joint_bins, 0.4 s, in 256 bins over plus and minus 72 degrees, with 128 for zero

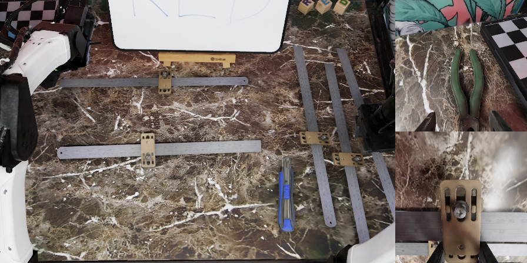R joints -18 103 71 -62 -1 65, 287 -397 72, -6 2 -100, -99 -10 6, 32. L joints -8 138 105 -52 -55 -82, 487 368 61, 19 79 -58, 97 -24 -1, 55. Camera 3 -14 839, 38 -2 -93, -1 -100 2

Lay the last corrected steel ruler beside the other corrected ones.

128 137 131 134 128 130 0 128 128 128 128 128 128 151
